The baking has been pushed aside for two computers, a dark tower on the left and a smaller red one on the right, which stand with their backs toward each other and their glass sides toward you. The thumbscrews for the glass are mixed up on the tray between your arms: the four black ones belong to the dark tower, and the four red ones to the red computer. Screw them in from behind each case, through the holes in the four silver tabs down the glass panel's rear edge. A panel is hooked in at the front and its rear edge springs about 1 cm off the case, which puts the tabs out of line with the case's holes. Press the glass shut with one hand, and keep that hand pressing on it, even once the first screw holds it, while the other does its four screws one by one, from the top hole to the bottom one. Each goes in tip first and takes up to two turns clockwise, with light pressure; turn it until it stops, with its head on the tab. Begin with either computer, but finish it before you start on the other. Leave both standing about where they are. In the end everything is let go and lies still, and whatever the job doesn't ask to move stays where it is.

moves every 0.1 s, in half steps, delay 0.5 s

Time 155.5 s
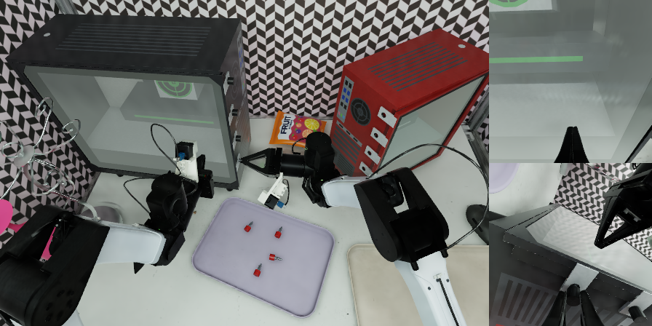C550 R489653380401499517493412453014 L464645378520511597598500479000

R493494507339502533500 L501498506
R493494507335502533500 L501500506
R493492509335502533500 L501500506
R493494509335502533500 L501500506
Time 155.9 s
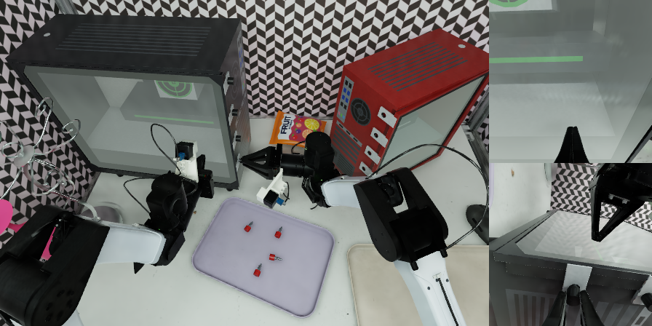C550 R489653380401499517499401489014 L464645378520511597598500479000

R493494509335502533500 L501498506
R495494509333502532500 L501500506
R495494509333502532500 L501500506
R495496509333502532500 L501500506
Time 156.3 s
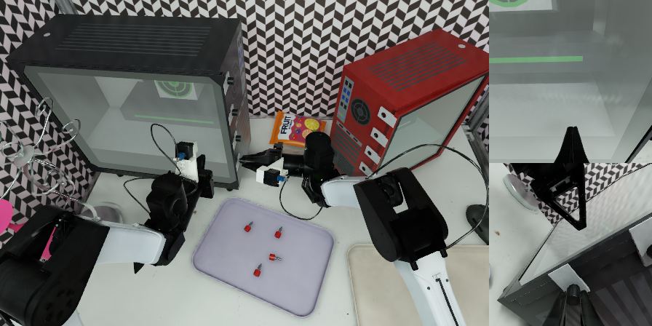C550 R488653380402499517512421560014 L464645378520511597598500479000

R495496509333502532500 L501498506
R495496509333502532500 L501500506
R495496509333502532500 L501500506
R495496509335502531500 L501500506
